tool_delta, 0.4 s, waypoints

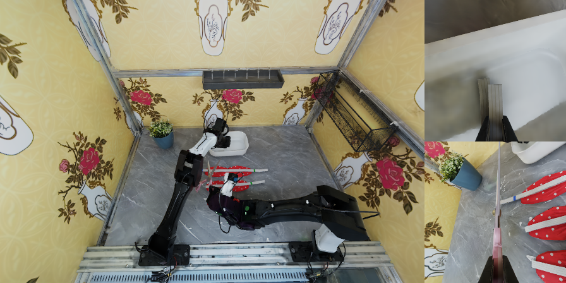R -13 702 345, -42 44 79, 74 68 2, 9. L 67 822 695, 36 83 42, 92 -25 -29, 12. Camera 851, -1 75 66, 100 2 0

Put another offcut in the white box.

R500500500500500500491 L508498500502504500488
